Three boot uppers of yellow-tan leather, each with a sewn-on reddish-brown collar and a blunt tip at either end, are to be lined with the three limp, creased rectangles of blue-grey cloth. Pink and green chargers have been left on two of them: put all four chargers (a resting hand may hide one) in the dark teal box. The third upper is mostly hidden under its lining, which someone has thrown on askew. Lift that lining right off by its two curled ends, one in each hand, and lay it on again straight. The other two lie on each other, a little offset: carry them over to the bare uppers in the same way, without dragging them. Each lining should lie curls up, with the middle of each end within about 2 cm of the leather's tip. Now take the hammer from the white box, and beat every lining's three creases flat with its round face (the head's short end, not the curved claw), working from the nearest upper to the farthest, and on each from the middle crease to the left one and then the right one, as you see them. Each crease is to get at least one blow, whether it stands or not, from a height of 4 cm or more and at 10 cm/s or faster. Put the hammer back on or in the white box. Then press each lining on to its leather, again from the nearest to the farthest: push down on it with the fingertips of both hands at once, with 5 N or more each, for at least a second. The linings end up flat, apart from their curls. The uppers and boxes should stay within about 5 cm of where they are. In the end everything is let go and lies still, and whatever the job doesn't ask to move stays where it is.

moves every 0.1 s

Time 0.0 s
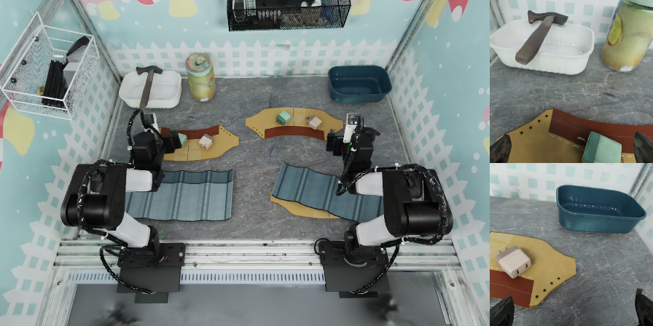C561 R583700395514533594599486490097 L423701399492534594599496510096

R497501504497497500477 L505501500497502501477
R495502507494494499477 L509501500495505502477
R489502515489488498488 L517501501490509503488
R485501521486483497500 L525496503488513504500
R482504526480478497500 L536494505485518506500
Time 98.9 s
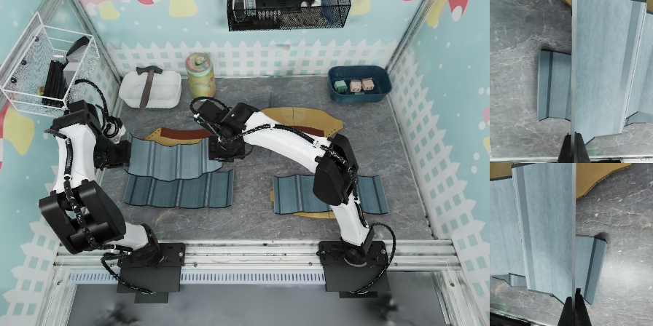C561 R478693364477596517597522507001 L405691359509599514599490507001

L499505494497500499500
L499505493497500499500
L499505494497500499500
L499505494497500499500
L500505494497501500500
L500505495497501500500
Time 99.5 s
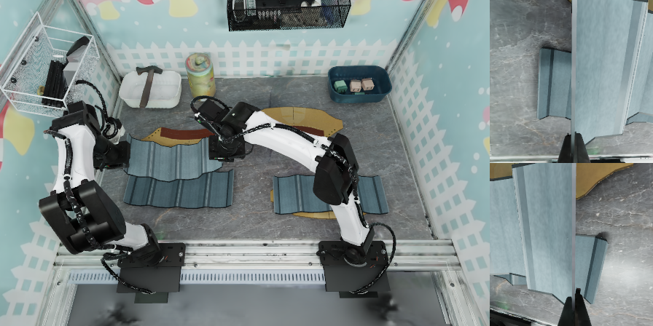C561 R478692364476596516597524507001 L405692358509599513599490508001

L501504496
R500501502 L500502497
R500501502 L500502498
R500501502 L500501498
R501501502 L500501498
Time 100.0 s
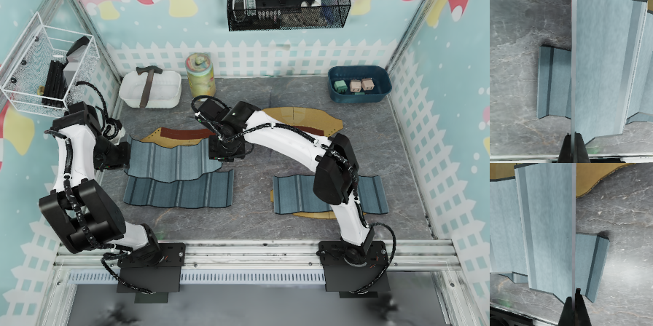C561 R478692363475596514597524507001 L405692358509599512599490509001

R501501502 L501501498
R500501502 L501500498
R503503504 L503502502499502503500
R506504506502502500500 L504505505499502506500
R511508513502502500500 L506509515500502512500
R515511519503503501500 L508512523500503516500
R515510531504503502500 L505513534501503517500
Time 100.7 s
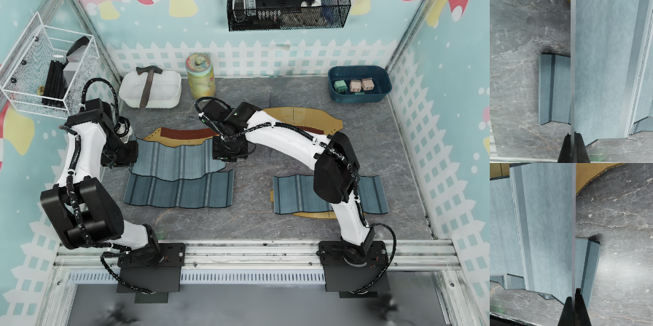C561 R481697366477596514597522505001 L408696362499599510600501506001

R512507539505503503500 L501513542502503517500
R505503543505502504500 L496510543502502513500
R499506544505502503500 L494505542503501510500
R494506541505501503500 L493501537503500507500
R493503536505501502500 L494500532502500504500
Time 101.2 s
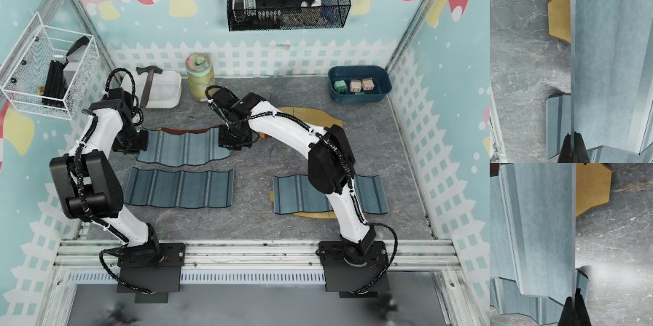C561 R484701379476596515597524502001 L406702377487599511599513503001

R495501533505501502500 L496500532502501503500
R496501532504501502500 L496501532
R499501526503501501500 L497501526
R500501520 L498501520
R500499512 L500498511
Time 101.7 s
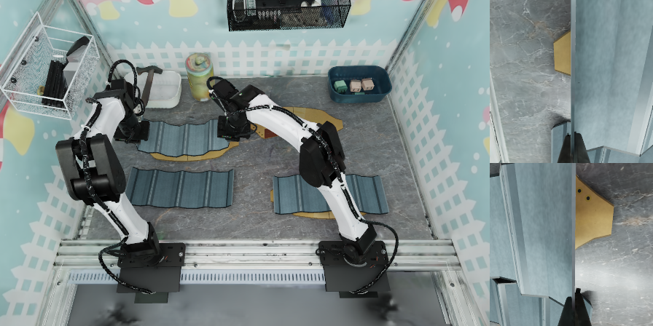C561 R482702388475595517597525501001 L405703387486598512599514502001

R500498508 L500497506
R500497505 L501496503
R500498505 L501496502
R500498505 L501496502
R500498505 L501496502
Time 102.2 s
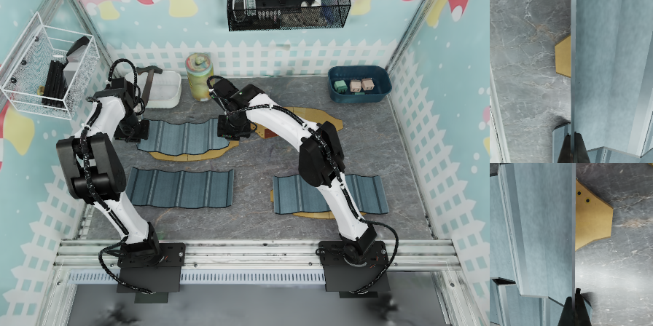C561 R482702389475595517597525501001 L405703388485598512599515502001

R500498505 L501497502
R499499504 L501499501
R499499504
R499499503
R499499503
R499499503
R499499503
R499499502
R499499502
R500499502
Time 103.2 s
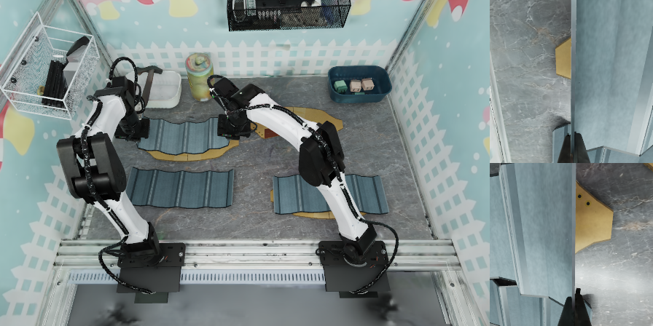C561 R482702390474595517597526501001 L405702389485598513599515502001

R500499502
hold
hold
hold
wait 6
R499508500 L500509498499501499500
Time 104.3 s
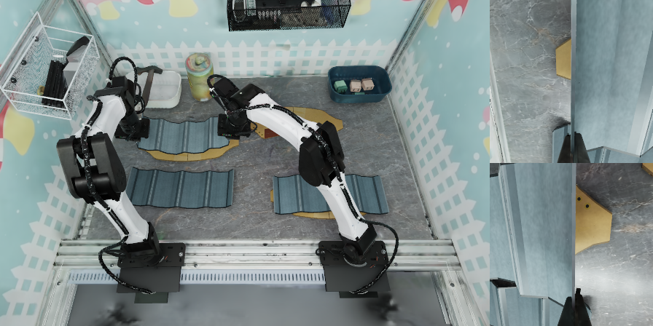C561 R482702390475595519597525502001 L405702389485598513599515502001

R498516500 L499517499499501498500
R499528500 L498529498499501497500
R500539498 L498539497499501495500
R501537499 L497538498499502494500
R500531501 L495533501501502493500
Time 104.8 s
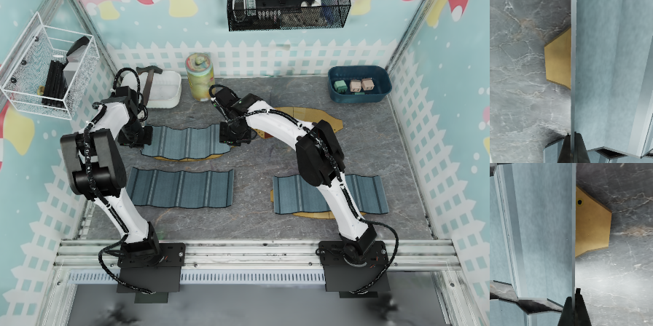C561 R483712390476596518597524502001 L404713388488599511599512503001

R500525502 L495526503502502493500
R502524501 L496524503502502493500
R502521501 L498521502502502494500
R502518500 L499519501502502495500
R501513499 L500512500501502496500
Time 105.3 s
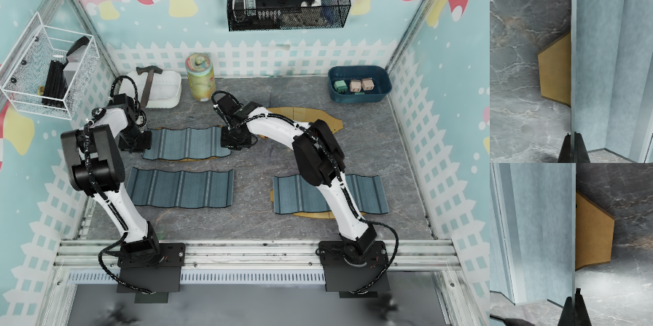C561 R483719391475595519597525502001 L403721389493599512600507503001

R502511498 L500508500501502497500
R502509498 L501505499500502497500
R502508497 L502505498500502498500
R503508496 L502505498500502498500
R502507496 L502505497500502498500
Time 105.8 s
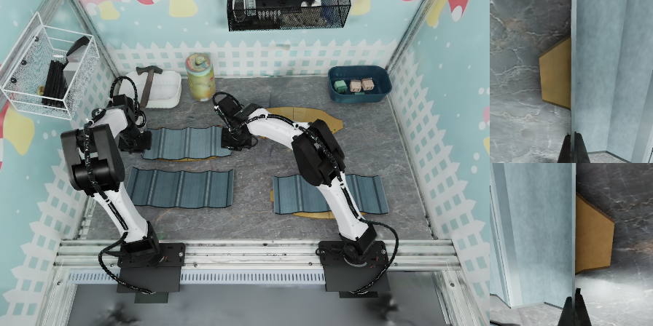C561 R483721391475595520597526502001 L402721389493599513600507503001

R502505496 L501504498500502498500
R501503497 L501502499
R501502498
R501501498
R501501498
R501501498
R501501498
R501501498
R501501498
R500501498
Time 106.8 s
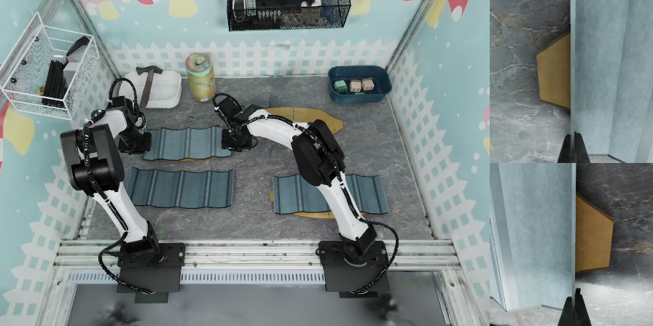C561 R483721391475595520597525502001 L402722388494599513600505503001

R500501498
R500501498
hold
hold
hold
R500500499499500500540 L500500500500501500540
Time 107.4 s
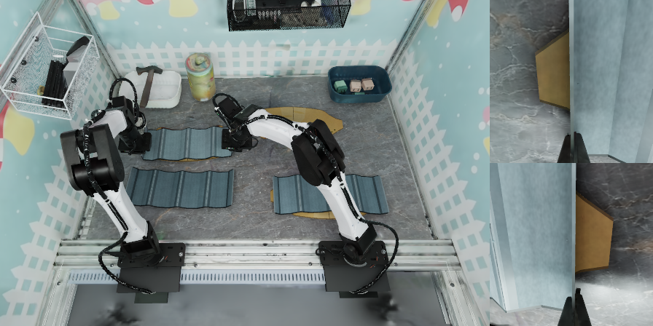C561 R484721391475595520597525501007 L403723388495599512600505500007

R500500499499500500540 L500500500500500500540
R500500497500498499536 L499498503501497500540
R495500491500495499511 L497495512505493501523
R494499491500495499505 L496495515506492501516
R494499491500495499500 L496495515506492501505
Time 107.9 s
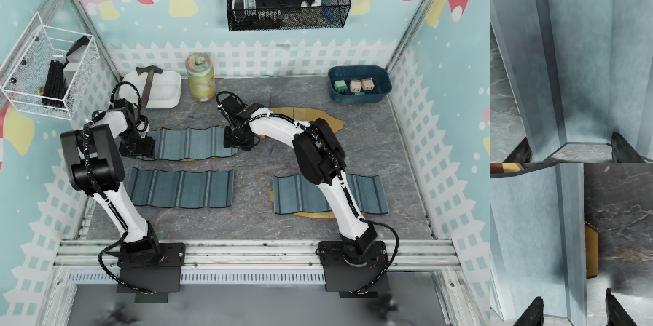C561 R485722393475595521596526497049 L404724384496600507600504495061

R496499492500496499500 L495495513506493501500
R498499494500497499500 L496496511505494501500
R501499497 L498498506503497501500
R505490497 L499488502
R507481495 L500478498
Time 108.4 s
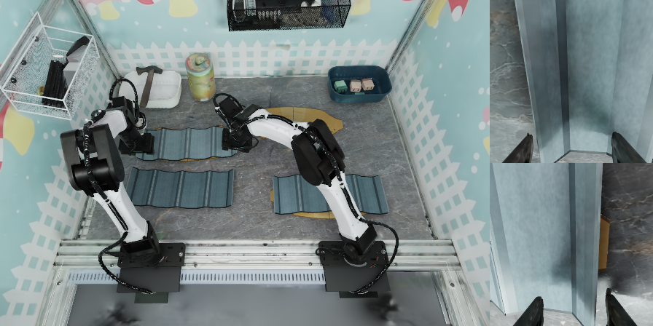C561 R484722391475595519597525501049 L403722388495599512600505501061

R510463493 L507462495
R511444493 L514448491
R508432492 L519443488
R505427492503501503500 L521445486
R504443480502501503500 L515463478498500500500
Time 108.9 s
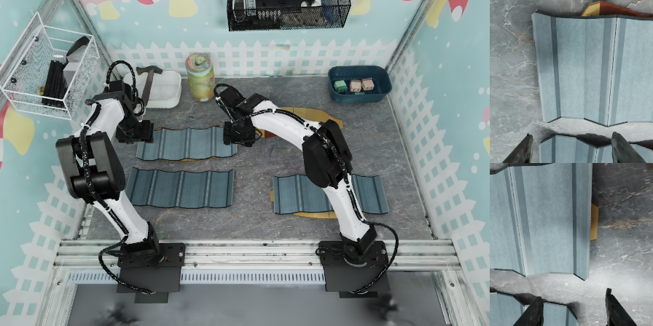C561 R486707388476595519597525501049 L408705390495599516600504501061

R503462468501502501500 L510478471498500500500
R499484450500503500500 L504491460501500500500
R496499441499505500500 L502499452504501500500
R493505441500507502500 L501503449508502501500
R490503448502509504500 L499502455513502501500
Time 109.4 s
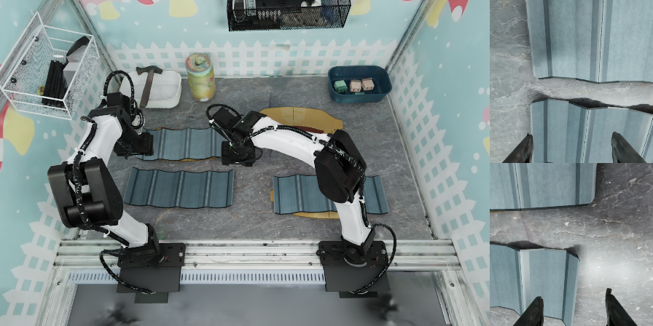C561 R487707365480597515598520503049 L411702373495598519600504502061

R489498461504510506517 L496501465514502501500
R489495470505510507517 L497500473513503501500
R491492481505509507510 L495501482511504500500
R493492488504509506500 L494504484508505498500
R495490497504508505500 L489507484507505496505
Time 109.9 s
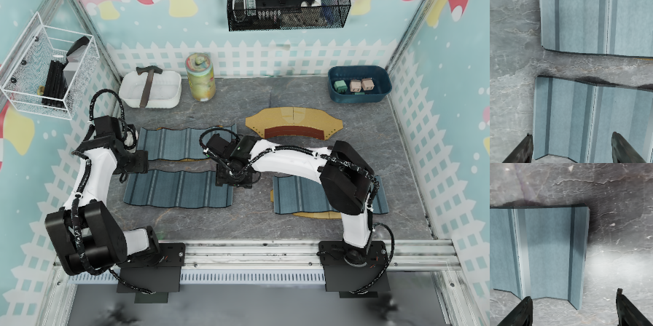C561 R484710351479596517598521499066 L408702362495595532600504504062

R497489502503506505500 L487509483506506494505
R499488504503505504500 L484510481506508492500
R500488504502504504500 L483510481507510490500
R500488504502504504500 L486510483507511490500
R500488504502504504500 L491510485507512490500
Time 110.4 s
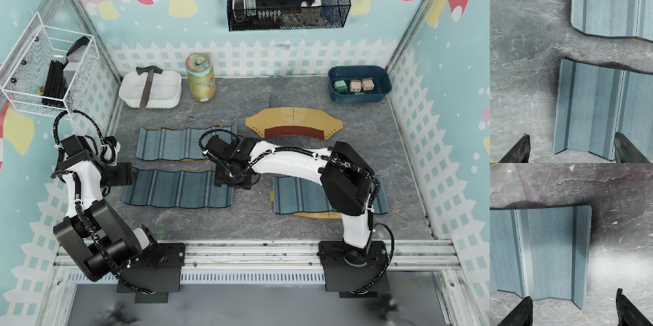C561 R484709351478596518597523497066 L397705355504592538600493505066

R500489504502503503500 L499509489505512492500
R500494503502502502500 L503509491504511493500
L508507494502510494500
L509506495501507495500
L510505495501506496500
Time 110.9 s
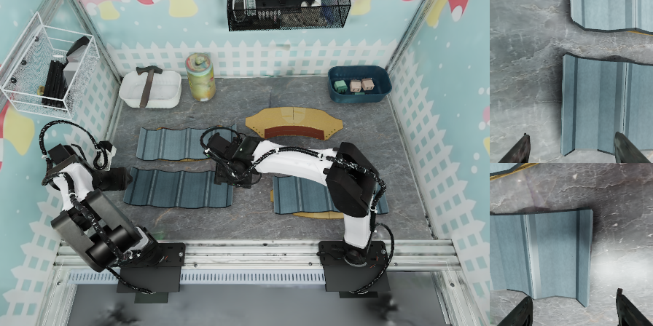C561 R483707352476595521597525495066 L395707353512591541599488498066

L509503496501504497500
L508503495501503497500
L508503495501503497500
L507503495500503498500
L505501497
